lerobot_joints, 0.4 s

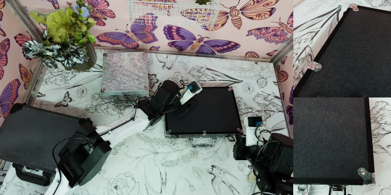R joints -10 70 34 -9 -12 -13, 329 -324 103, 70 10 -71, 14 -99 0, 7. L joints -41 143 105 10 17 11, 478 -165 75, 45 -77 -45, -87 -49 -4, 37. Camera 141 -17 775, 42 5 -91, 10 -100 -1
{"right_j1.pos": -9.6, "right_j2.pos": 70.4, "right_j3.pos": 33.6, "right_j4.pos": -9.5, "right_j5.pos": -12.2, "right_j6.pos": -12.9, "right_grip.pos": 8, "left_j1.pos": -41.2, "left_j2.pos": 142.5, "left_j3.pos": 105.2, "left_j4.pos": 9.7, "left_j5.pos": 17.1, "left_j6.pos": 11.4, "left_grip.pos": 39}

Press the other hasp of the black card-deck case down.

{"right_j1.pos": -9.5, "right_j2.pos": 70.3, "right_j3.pos": 32.8, "right_j4.pos": -9.0, "right_j5.pos": -11.9, "right_j6.pos": -12.5, "right_grip.pos": 7, "left_j1.pos": -41.2, "left_j2.pos": 143.8, "left_j3.pos": 104.5, "left_j4.pos": 7.1, "left_j5.pos": 17.0, "left_j6.pos": 11.4, "left_grip.pos": 39}
